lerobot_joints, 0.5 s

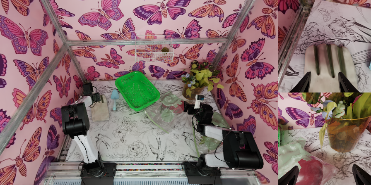R joints -3 81 23 40 -5 3, 387 -310 138, 95 4 -31, 1 -100 -8, 91. L joints 12 113 73 -10 -3 -2, 492 418 78, 62 18 -76, 27 -96 -1, 47. Camera -121 50 891, 63 1 -78, -1 -100 -2
{"right_j1.pos": -3.0, "right_j2.pos": 81.1, "right_j3.pos": 22.7, "right_j4.pos": 39.8, "right_j5.pos": -5.0, "right_j6.pos": 2.8, "right_grip.pos": 100, "left_j1.pos": 11.8, "left_j2.pos": 113.1, "left_j3.pos": 73.0, "left_j4.pos": -9.9, "left_j5.pos": -2.8, "left_j6.pos": -1.6, "left_grip.pos": 52}

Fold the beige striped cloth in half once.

{"right_j1.pos": -3.0, "right_j2.pos": 81.1, "right_j3.pos": 22.7, "right_j4.pos": 39.8, "right_j5.pos": -5.0, "right_j6.pos": 2.8, "right_grip.pos": 100, "left_j1.pos": 13.0, "left_j2.pos": 118.2, "left_j3.pos": 82.3, "left_j4.pos": -18.8, "left_j5.pos": -2.1, "left_j6.pos": -2.4, "left_grip.pos": 51}
